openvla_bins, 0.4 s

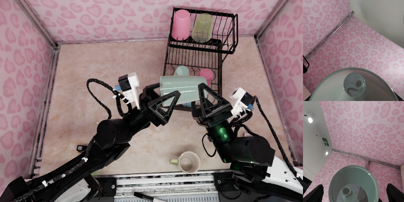R 125 -27 495, -45 -89 5, 0 6 100, 90. L 54 -31 490, 73 -64 -24, 8 43 -90, 77. Camera 860, -1 -38 -93

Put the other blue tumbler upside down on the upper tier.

126 125 128 127 128 129 255 128 128 128 128 128 128 102
